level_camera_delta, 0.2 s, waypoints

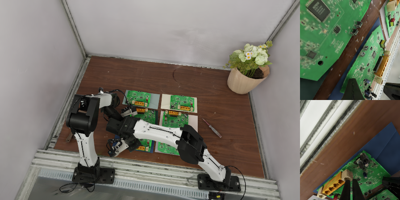R -84 910 304, -3 100 5, -60 -6 80, 5. L -105 940 393, 58 71 -40, 44 -69 -58, 2. Camera 959, 1 84 54, 100 -2 0

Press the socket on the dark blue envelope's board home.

R506518497498500496499 L486527500505505510501
